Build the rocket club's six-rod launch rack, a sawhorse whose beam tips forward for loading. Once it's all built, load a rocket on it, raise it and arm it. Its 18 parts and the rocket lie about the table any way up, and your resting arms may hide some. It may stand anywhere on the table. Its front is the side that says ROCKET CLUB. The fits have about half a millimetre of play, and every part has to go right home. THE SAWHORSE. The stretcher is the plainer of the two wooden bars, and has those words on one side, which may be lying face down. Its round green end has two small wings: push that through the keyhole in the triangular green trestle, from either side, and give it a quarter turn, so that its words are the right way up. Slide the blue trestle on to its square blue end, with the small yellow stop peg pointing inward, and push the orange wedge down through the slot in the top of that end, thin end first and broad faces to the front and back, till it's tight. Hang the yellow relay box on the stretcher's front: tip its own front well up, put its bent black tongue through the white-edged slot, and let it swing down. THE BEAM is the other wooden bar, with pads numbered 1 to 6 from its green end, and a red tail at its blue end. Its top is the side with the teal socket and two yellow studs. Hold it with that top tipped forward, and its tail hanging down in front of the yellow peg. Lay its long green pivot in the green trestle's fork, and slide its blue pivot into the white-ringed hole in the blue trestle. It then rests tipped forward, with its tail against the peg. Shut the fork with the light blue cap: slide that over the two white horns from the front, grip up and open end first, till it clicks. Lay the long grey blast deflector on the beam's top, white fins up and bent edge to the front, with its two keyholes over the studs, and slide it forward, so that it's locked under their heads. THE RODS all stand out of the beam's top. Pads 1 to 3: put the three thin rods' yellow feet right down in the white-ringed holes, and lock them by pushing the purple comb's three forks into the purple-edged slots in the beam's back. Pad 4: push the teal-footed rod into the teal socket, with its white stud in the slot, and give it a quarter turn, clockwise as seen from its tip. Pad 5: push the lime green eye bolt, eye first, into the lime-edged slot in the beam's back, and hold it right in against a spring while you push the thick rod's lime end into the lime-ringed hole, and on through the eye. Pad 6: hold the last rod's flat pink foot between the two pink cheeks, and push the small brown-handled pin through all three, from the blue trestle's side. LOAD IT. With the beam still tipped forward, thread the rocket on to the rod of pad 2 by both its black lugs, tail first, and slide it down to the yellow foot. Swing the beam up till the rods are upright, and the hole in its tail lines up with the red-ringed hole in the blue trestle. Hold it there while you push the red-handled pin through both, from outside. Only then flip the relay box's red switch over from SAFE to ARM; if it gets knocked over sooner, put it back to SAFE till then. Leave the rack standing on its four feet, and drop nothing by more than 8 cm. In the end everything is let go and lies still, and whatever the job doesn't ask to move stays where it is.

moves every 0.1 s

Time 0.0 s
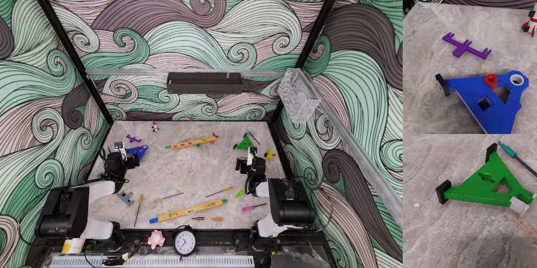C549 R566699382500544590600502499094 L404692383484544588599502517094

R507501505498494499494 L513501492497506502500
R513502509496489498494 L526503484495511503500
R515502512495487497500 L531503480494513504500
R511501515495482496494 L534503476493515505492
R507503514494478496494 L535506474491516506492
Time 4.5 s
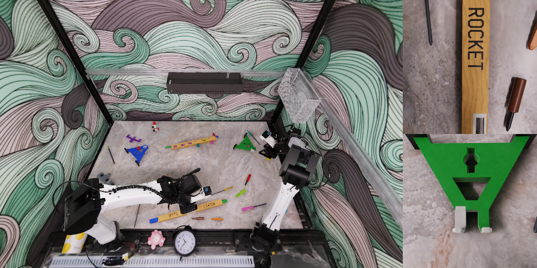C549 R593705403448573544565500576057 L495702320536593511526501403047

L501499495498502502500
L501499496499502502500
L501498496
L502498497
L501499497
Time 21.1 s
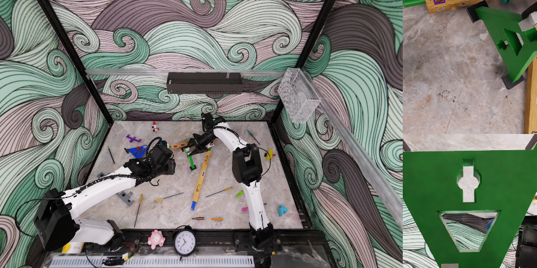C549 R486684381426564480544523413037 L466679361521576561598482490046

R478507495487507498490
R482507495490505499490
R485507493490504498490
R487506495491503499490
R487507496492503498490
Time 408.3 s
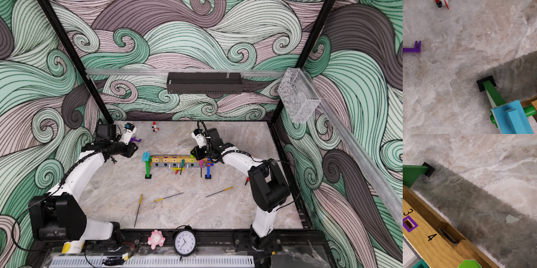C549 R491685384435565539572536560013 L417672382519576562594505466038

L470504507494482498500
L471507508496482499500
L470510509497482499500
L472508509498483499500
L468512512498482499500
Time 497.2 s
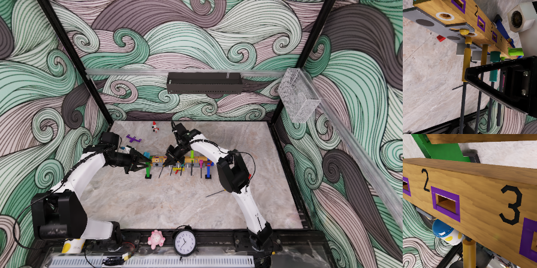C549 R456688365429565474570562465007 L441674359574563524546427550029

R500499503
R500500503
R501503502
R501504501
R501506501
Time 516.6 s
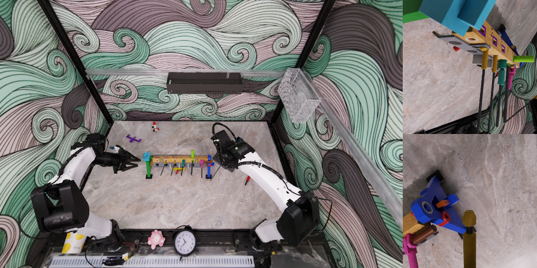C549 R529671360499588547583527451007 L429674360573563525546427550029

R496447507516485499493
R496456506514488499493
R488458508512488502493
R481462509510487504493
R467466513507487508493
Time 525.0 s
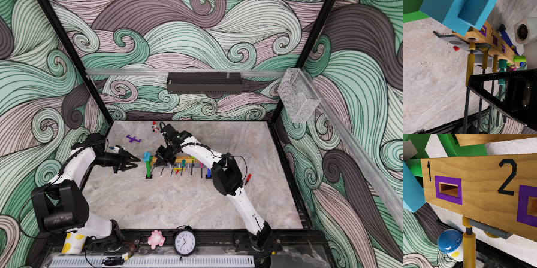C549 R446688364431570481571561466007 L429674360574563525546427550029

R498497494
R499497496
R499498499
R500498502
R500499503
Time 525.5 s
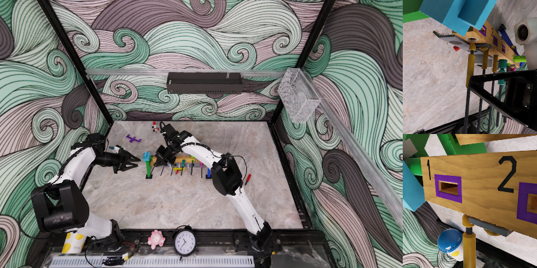C549 R446687364431570481571561466007 L429674360574563525546427550029

R500501504
R499502501
hold
hold
hold
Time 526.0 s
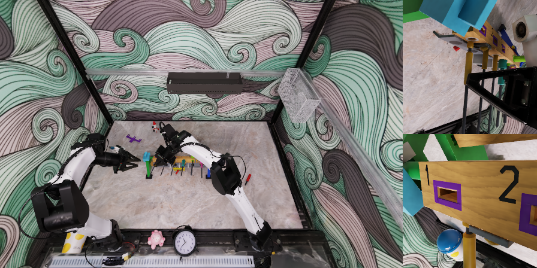C549 R445688364431570480572561466007 L429674360574563525546427550029

hold
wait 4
R501501501
hold
R500501502
R500502502
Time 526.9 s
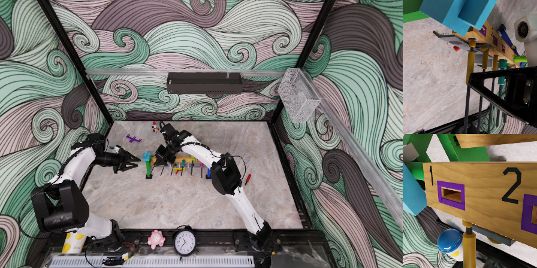C549 R445688365431570480572561466007 L429674360574563525546427550029

R500502502
hold
hold
hold
R499500501
R499501502
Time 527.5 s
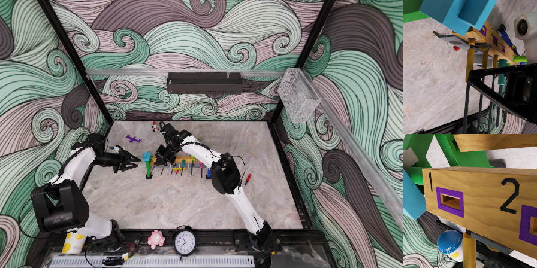C549 R445688365431570480572561466007 L429674360574563525546427550029

R500502503
R501503504
R501502503
R500501502
hold
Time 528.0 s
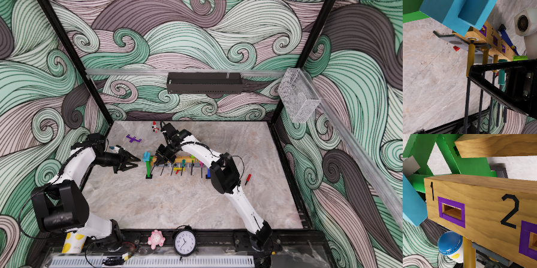C549 R445689367431570480572561466007 L429674360574563525546427550029

hold
hold
R500502502
R500504505
R500505507
R500505509
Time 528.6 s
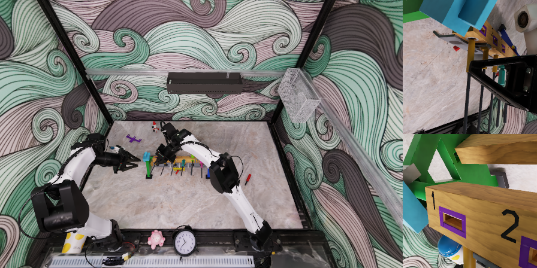C549 R445689368431570480572561466007 L429674360574563525546427550029

R500504506
R500503505
R500505507
R500505507
R500504505
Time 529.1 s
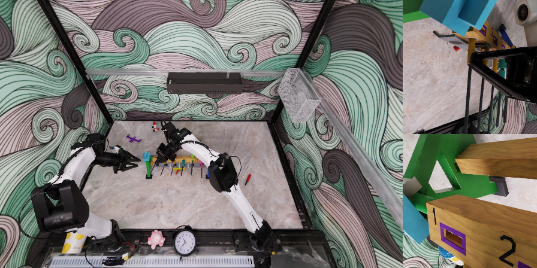C549 R445691370431570479572561465007 L429674360574563525546427550029

R500502503
R500502502
R500502502
R500502503
R500502502
R500502502
R500502502
R500502502
R500502502
R500502502
R500502502
R500502502
R500502502501500499527
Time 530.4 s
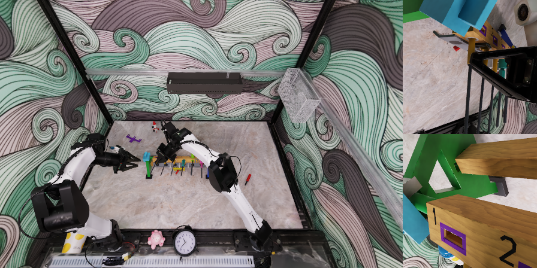C549 R445691370431570480572561466010 L429674360573563525546427550029

R500502502501500499527
R500501501501500499520
R500497498
R500497498
R500497498
R508490500 L496499512500496506500
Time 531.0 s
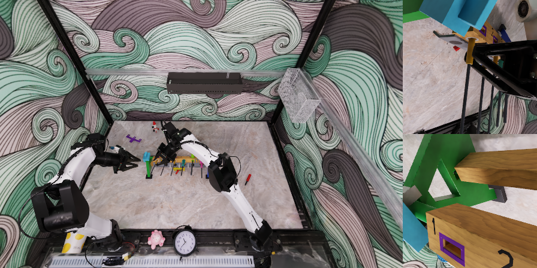C549 R445692371432571481572561467032 L429674360573563525546427551029

R516482503 L493498524500492513500
R522475504 L489497535500489519500
R527468505 L485494543502487522500
R520472500 L481496545501485523500
R512477494 L479498544500484524500
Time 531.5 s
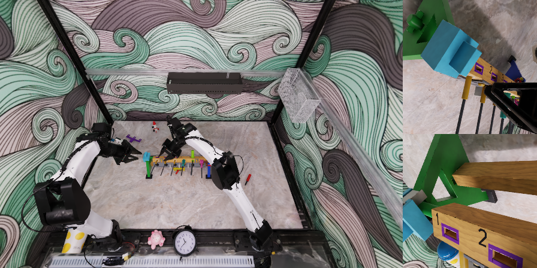C549 R452688375433572482573559466032 L427673371555578530555439556029

R505480491499498502500 L479498544500483524500
R503481492 L478497543500483525500
R502480492 L477499543501483525500
R502480492 L476500542501482525500
R501480493 L475507541501482525500
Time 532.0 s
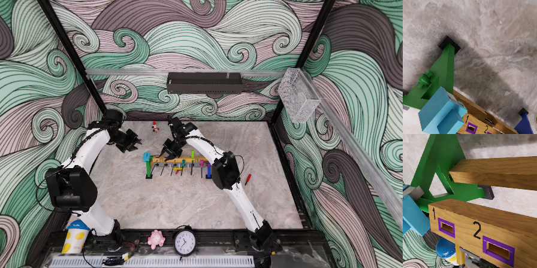C549 R453688375433572481573559466032 L423674385530589535561454565029

R501483494 L475510541501482525500
R500491495 L475516541501483525500
R500501498 L475519541502483525500
R500507499 L479513531503487520500
R500507500 L479513531504487519500
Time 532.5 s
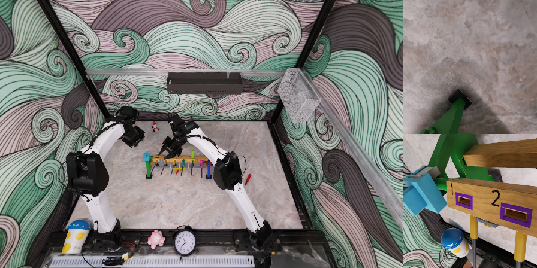C549 R453682373431570481572562467032 L419683398499594533560474576029

R500507500 L479514533505487520500
R500506501 L481511533505488518500
R500505501 L482517533504488519500
R500505501 L480518533504487520500
R499504501 L481512530504489518500
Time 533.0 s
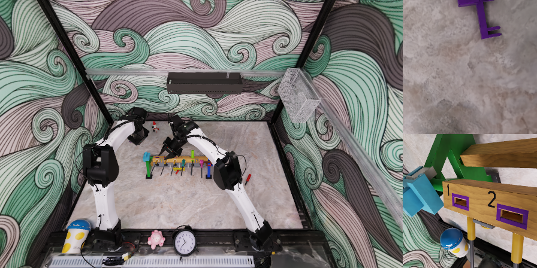C549 R454682373431570481572561467032 L414693409475591532555486582029

R499504501 L482514529504489519500
R499504501 L482513527503489519500
R499504502 L482512526503489518500
R500504502 L484508515502491514500
R500503501 L485506510501492513500
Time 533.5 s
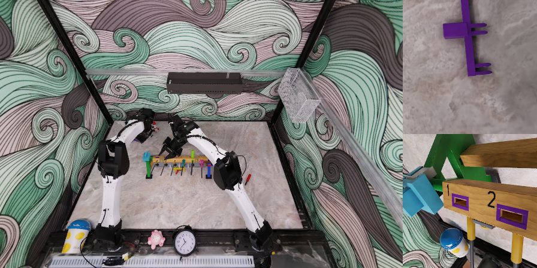C549 R454682373431570481572561467032 L412701419458586531549492587029

R499503501 L485503508501493513500
R499503501 L487503512501494512500
R499503501 L489506509500494511500
L489505506499495510500
R500497501 L489504504499495510500
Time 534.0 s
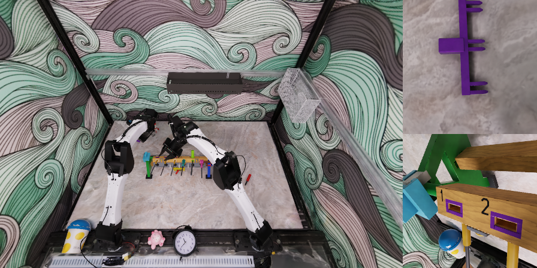C549 R454684373432571480572560466032 L410704423450582529545495589029

R500496501 L490502503499495510500
R500496501 L490502504500495510500
R499497501 L491503502499496509500
R499497501 L491502499499497508500
R500497501 L492500498499498506500
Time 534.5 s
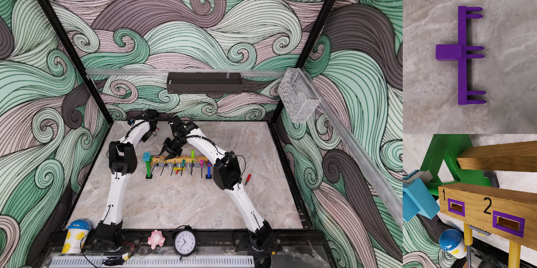C549 R453684373432570480572560466032 L409706425446579528542497590029

L493498498500498506500
L493498499500498505500
L493498499499498505500
L493498499499498505500
L494499499500498504500
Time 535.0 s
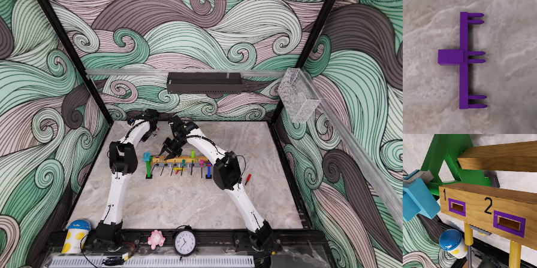C549 R453684373432570480572560466032 L408705425443578527542498591029

L496500498499499503500
L498501498
L499502498
hold
hold
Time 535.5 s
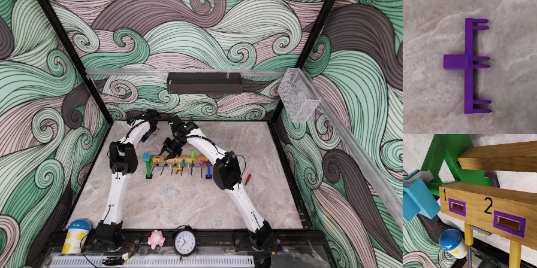C549 R453684373432570480572561466032 L407705425441576527541500591029

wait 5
L495507502500500500491
L489512504501500501491
L485516506501500501490
L485514509502500501495
L483508512503500500500
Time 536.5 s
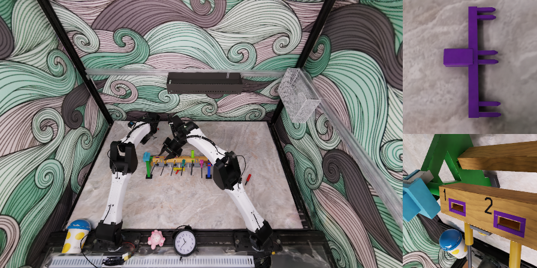C549 R453684373432570480572561466032 L405711424441577525541502591017

L483508511
L484509510
L486511509
L490508507
L490507507
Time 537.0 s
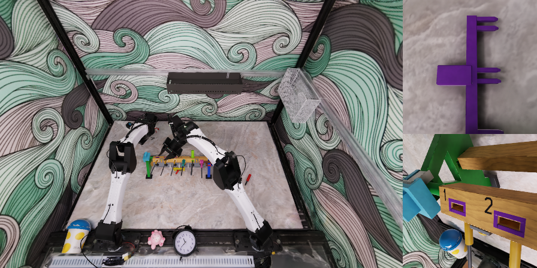C549 R453684373432570480572561466032 L401714426440576525541501591017

L490506506
L489506506
L489508506
L489508506
L490508506
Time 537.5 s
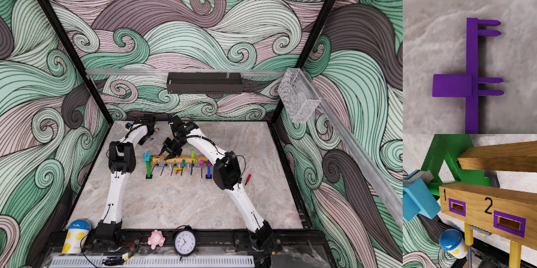C549 R453684373432570480572561466032 L399717427440576526541501591017

L491505506
L492505505
L493505503
L495504503
L497503502
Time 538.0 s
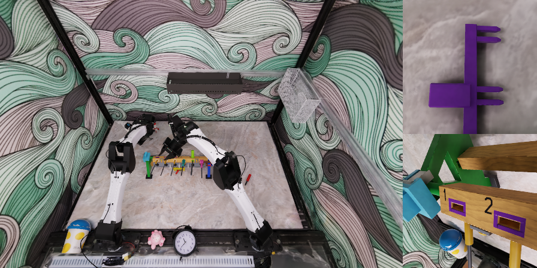C549 R453684373432570480572561466032 L398717428440575526541501591017

L497503502
L497503502
L498502502
L500502501
hold
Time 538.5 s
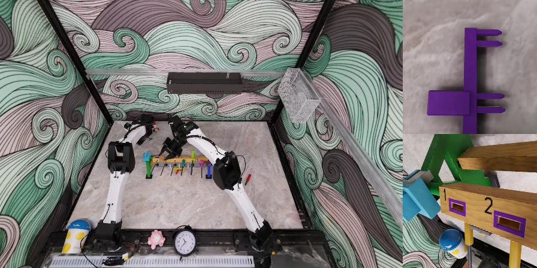C549 R453684373432570480572561466032 L397718429440576526541501591017

hold
hold
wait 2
L501501501501500499484
L501501501501500499484
L501501500500500499493
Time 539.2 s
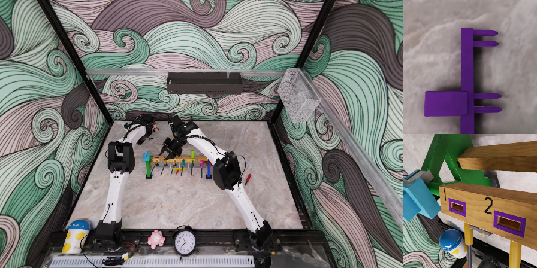C549 R453684373432570480572561466032 L397718429440576527541500591008

L501501500500500500493
L501501500500500500493
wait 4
R502495500505497503500 L501486499
R504491500511493506500 L501470499
R503490500511493506500 L501469499
R501484503516492509500 L502464492498506500493
